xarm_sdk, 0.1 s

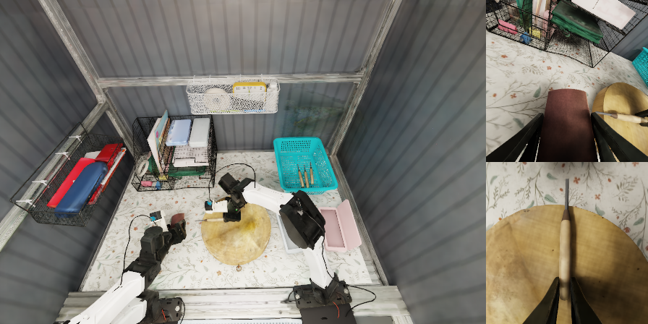R 304 31 62, -5 41 -91, 100 -3 -7, 14. L 284 242 86, 86 -13 -50, 5 -95 32, 66. Camera -100 -36 899, 65 -3 -76, -8 -100 -3
right.set_servo_cartesian([303.9, 30.9, 61.7, -175.8, -24.2, 86.8])
right.set_gripper_position(129)
left.set_servo_cartesian([284.3, 242.0, 86.1, 147.2, -53.4, 30.2])
left.set_gripper_position(627)

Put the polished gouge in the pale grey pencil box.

right.set_servo_cartesian([298.2, 12.6, 79.6, -175.7, -24.1, 86.8])
right.set_gripper_position(0)
left.set_servo_cartesian([281.7, 242.7, 85.4, 149.1, -52.1, 25.4])
left.set_gripper_position(475)
